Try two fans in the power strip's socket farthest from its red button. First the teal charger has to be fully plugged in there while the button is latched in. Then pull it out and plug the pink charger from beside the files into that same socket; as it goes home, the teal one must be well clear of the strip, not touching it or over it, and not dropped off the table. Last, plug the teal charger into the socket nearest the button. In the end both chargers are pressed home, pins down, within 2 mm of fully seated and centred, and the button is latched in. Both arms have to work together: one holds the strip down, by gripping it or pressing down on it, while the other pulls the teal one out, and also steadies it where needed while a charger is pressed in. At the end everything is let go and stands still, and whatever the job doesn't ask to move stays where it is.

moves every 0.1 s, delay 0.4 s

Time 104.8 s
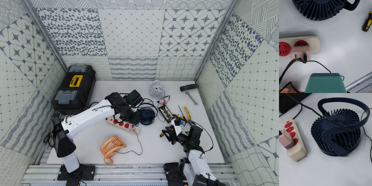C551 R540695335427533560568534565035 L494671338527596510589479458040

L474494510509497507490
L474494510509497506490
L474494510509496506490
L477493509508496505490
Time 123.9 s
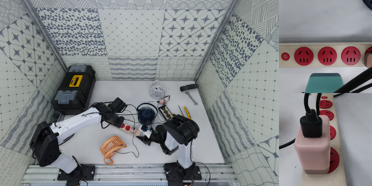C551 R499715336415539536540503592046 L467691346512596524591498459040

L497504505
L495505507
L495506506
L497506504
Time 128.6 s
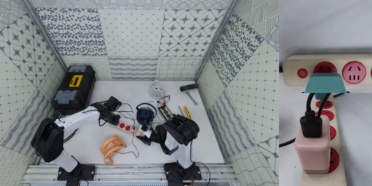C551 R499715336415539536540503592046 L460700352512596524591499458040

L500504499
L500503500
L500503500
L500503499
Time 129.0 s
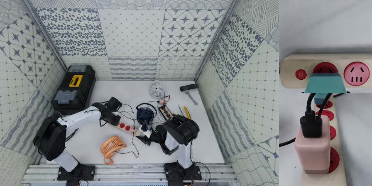C551 R499715336415539536540503592046 L460702352511597522591499458040

L500503499
L500503499
L500503500
L499502500
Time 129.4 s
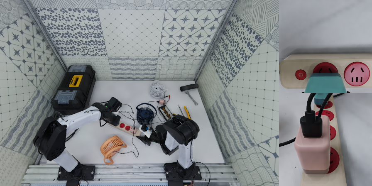C551 R499715336415539536540503592046 L460702352511597522591499458040

L499502500
L499502500
L499502500
L499502500
L498505498499499502490
L497508496498500502490
L496511494497500502490
L495513492496500503490
L495515490495500503490
L494516489494500503490
L493517488494500504490
L492518486493500504490
L491520484492500505490
L490521483492500505490
L490521481491500506490
L489520480491500506490
L487522479490500506490
L486523478489500507490
L486525476489500507490
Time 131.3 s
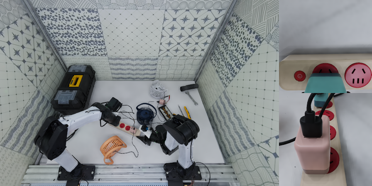C551 R499715336415539536540503592046 L460703352511597521591499458040

L485526475488500508490
L484527473487500508490
L483529472486500509490
L483529472486500509490
L483529472486500509490
L483528472486500509490
L483529472486500509490
L483529472486500508490
L483529472486500508490
L483529472486501509490
L484529471486501509490
L484529471488501508490
L484529472489500507490
L483530472490500507490
L483530472491500507490
L483530473490500507490
L483530473489500508490
L483530473487500508490
L483530473487500509490
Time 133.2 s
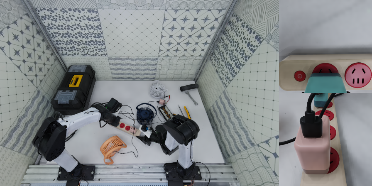C551 R499715336415539536540503592046 L460703352512596524591499458040

L483530473487500509490
L484530473487500509490
L483530473487500509490
L483530473487500509490
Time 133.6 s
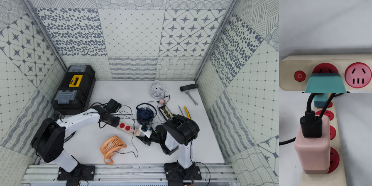C551 R499715336415539536540503592046 L460703352513596526591499458040

L488522480490500506490
L492514486494500504490
L496507493497500502490
L501500499500500500490
L500500498
L499501497
L499501497499500501526
L499501497499500501526
L499501497499500501523
L500498498
L501497498
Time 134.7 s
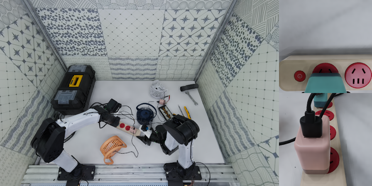C551 R499715336415539536540504591046 L460703352513596526591499458041

L501496499
L501496499
L501496500
L501487498
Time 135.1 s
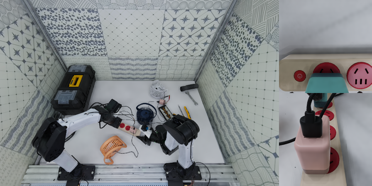C551 R499715336415539536540504591046 L460705351511596524591500458064

L500479497
L500470497
L500464499502499498500
L500462499502499498500
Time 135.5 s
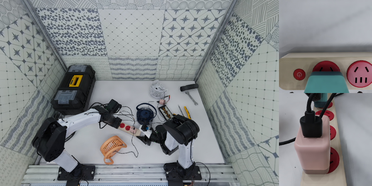C551 R499715336415539536540504591046 L459705350511597524591500458064

L499464497
L499475497
L499484499
L499491500
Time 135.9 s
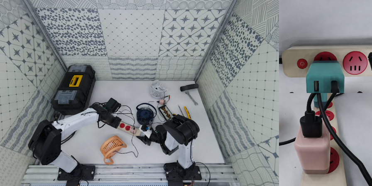C551 R499715336415539536540503592046 L459697349511596524591500458064

L501492502
L502492504
L503491505503500498500
L503492505503500498500
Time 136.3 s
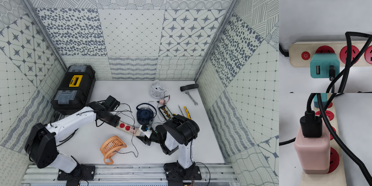C551 R499715336415539536540503592046 L458693347511597523591500458064

L502494503
L501496502
L501498502
L501499502
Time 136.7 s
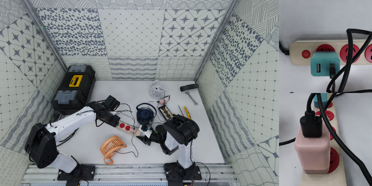C551 R499715336415539536540503592046 L459692348511597523591500458064

L501500502
hold
hold
hold
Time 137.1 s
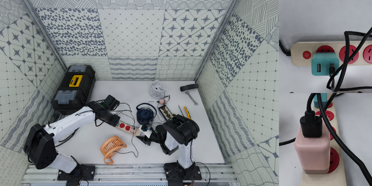C551 R499715336415539536540503592046 L459691348512596525591500458064

hold
hold
R500501500500500500516 L498486496
R500501500500500500516 L496471493
R501503499499500499511 L495473493
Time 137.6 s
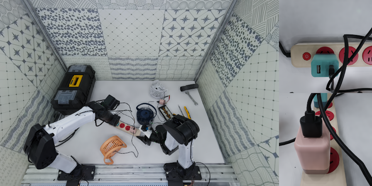C551 R499715336415539536540503592046 L459691348512596525591500458064

R502510497496500497500 L490469489
R503512496495500496500 L485471485496500502500
R503512496495500496500 L486479486495500503500
R503510497496500497500 L483475487496500503500
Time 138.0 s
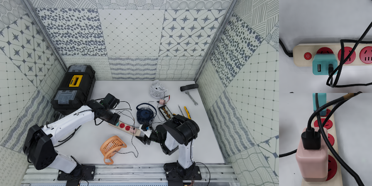C551 R498712337414535537540500592061 L459683349514595528591499458064

R501507498497500498500 L479473487496501503500
R501503499 L479477489496501503500
R510498495498500497500 L484486490496501502500
R519493492498501495500 L491499489495502502500
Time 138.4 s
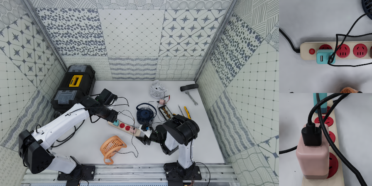C551 R499714336415538536540502592061 L458674347514595528591499458064

R527487486497500492500 L495506490495502502500
R531489481494499489500 L497506493496501502500
R531491474490499485500 L497505494496501501500
R531495468485498482500 L498505494496501501500
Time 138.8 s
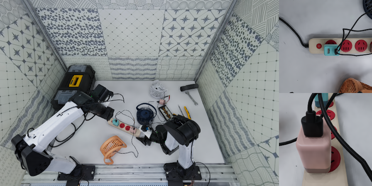C551 R502711336416540537541501591061 L453667346513595528591500459064

R525506468483498482500 L498504495497501501500
R523504471481499482500 L499504497
R521502472481500483500 L499503499
R521496475483501485500 L499503499
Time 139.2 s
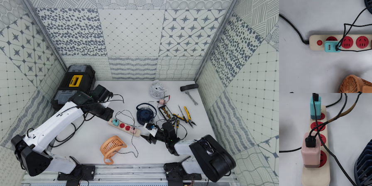C551 R508699333418542540541494591061 L453667346512596527591500459064

R517497483489501489500 L500503500
R515500486490502490500 L500503500
R513500488491502490500 L500503500
R511493492493502492500 L500503500
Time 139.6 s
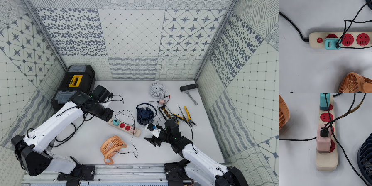C551 R513692327423555534539498592061 L452667345512596526591500458064

R508488496497501494500 L500503500
R507491497497501495500 L500502500
R507495497497501495500
R506494498498502496500
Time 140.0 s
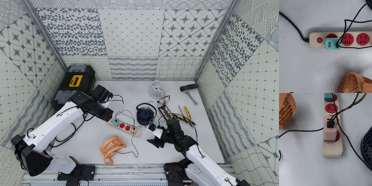C551 R516690323428563529539502592061 L452667345512596526591500458064

R506492499499502496500
R505491500499502496500
R504492500500501497500
R503495501
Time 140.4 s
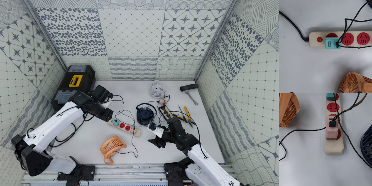C551 R517687322430566527539503592061 L452668345512596525591500458064

R503498501
R502499502
R502498503
R501497504
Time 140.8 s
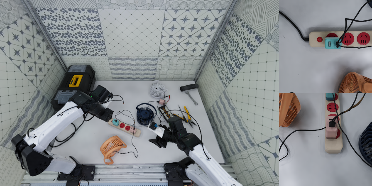C551 R518685321431566528539503592061 L452668345511596525591500458064

R501497504
R501497504
R501499503
hold
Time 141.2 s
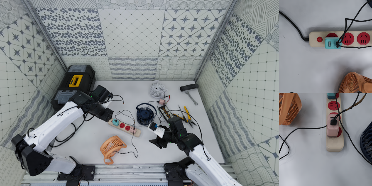C551 R519685321431567527539503592061 L452668345511596525591500458064

hold
hold
hold
hold
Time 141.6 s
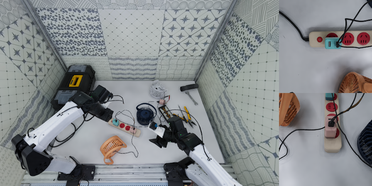C551 R519684322431567528539501592061 L452668345511596525591500458064

hold
hold
hold
hold
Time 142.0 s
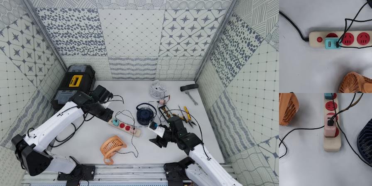C551 R519684322432567528540502592061 L452668345511596525591500458064

hold
hold
hold
hold
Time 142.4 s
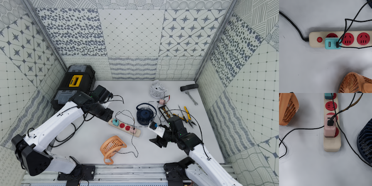C551 R519684322432567528540502592061 L452668345511596525591500458064

hold
hold
hold
hold
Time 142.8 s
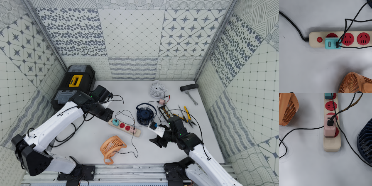C551 R519684322432567528540502592061 L452668345511596525591500458064

done
